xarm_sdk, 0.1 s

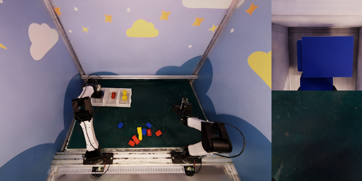R 369 -350 63, 76 -20 -62, -27 -96 -1, 97. L 508 396 45, 33 0 -94, -4 -100 -2, 31. Camera -113 48 908, 63 -1 -78, -1 -100 0
right.set_servo_cartesian([369.1, -349.7, 62.8, -178.6, -51.9, -16.8])
right.set_gripper_position(846)
left.set_servo_cartesian([508.2, 396.2, 44.6, -179.0, -19.2, -2.7])
left.set_gripper_position(270)

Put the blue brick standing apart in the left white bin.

right.set_servo_cartesian([369.2, -349.6, 63.0, -178.5, -52.0, -16.9])
left.set_servo_cartesian([506.6, 389.8, 30.1, -180.0, -18.5, -2.8])
left.set_gripper_position(0)
